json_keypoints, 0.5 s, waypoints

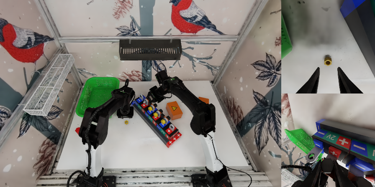R 458 7 142, 15 56 -81, -68 -53 -50, 26. L 371 161 60, 8 1 -100, -1 -100 -1, 40. Camera -111 72 887, 64 -1 -77, -2 -100 0
{"right": {"points": [440.3, -60.5, 239.4, 473.8, 19.7, 153.5, 442.0, -5.1, 130.5]}, "left": {"points": [361.9, 160.3, 179.6, 370.7, 131.2, 59.7, 371.4, 191.2, 60.2]}}

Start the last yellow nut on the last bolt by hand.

{"right": {"points": [439.6, -58.1, 238.1, 463.1, 15.6, 145.9, 449.4, 4.8, 136.0]}, "left": {"points": [357.4, 164.1, 174.0, 355.8, 134.0, 54.0, 356.7, 194.3, 54.0]}}
